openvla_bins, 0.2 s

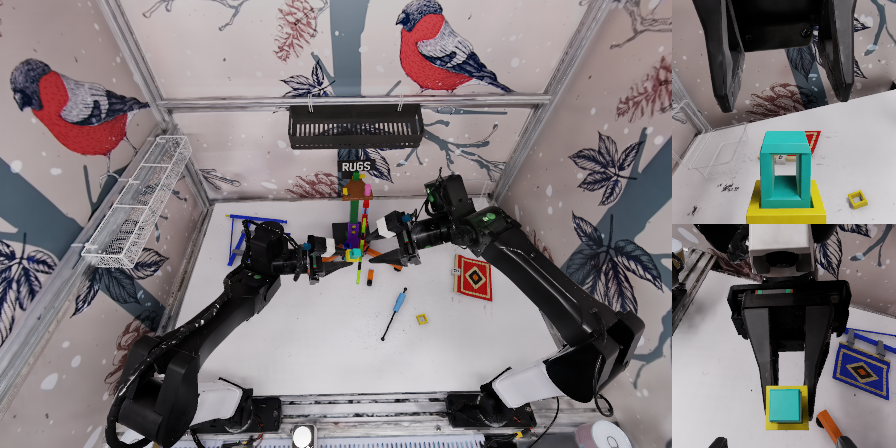R 80 54 656, -91 29 30, -13 -88 45, 46. L 25 79 700, 99 -4 14, 9 92 -38, 20. Camera 876, -1 -65 -76

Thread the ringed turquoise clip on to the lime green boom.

121 130 130 128 128 128 130 128 128 128 128 128 128 0
